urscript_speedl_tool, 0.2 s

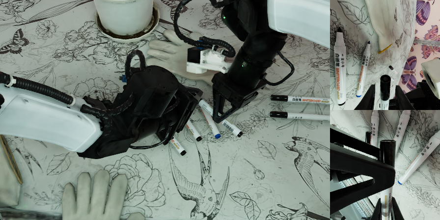R 105 622 355, -35 87 -34, 61 49 63, 12. L 55 622 390, 61 52 59, 35 -85 39, 28. Camera 703, 0 86 51, 100 0 0

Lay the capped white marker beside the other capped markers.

speedl(in_tool([0.004, 0.001, -0.002, 0.00, 0.00, 0.00]), a=5) # right
rq_move(255) # right
speedl(in_tool([-0.004, -0.001, -0.037, 0.00, 0.00, 0.00]), a=5) # left
rq_move(179) # left
